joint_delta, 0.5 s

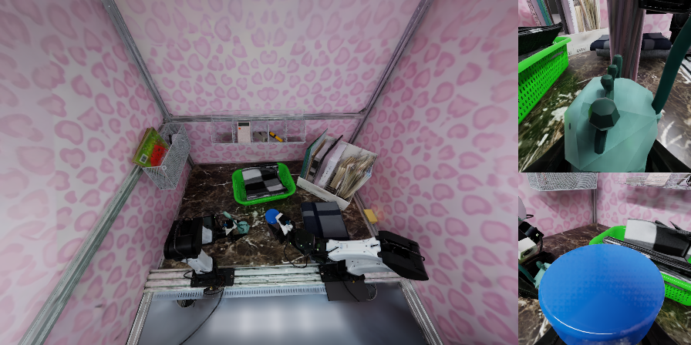R joints 70 73 21 38 28 4, 199 3 161, 74 64 -21, 66 -75 4, 56. L joints 6 94 13 24 79 61, 211 160 55, 21 -96 -17, -98 -21 -6, 62. Camera -108 66 898, 64 0 -77, -3 -100 -2

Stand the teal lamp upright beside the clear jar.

R500544476587508507493 L499571474572504483493
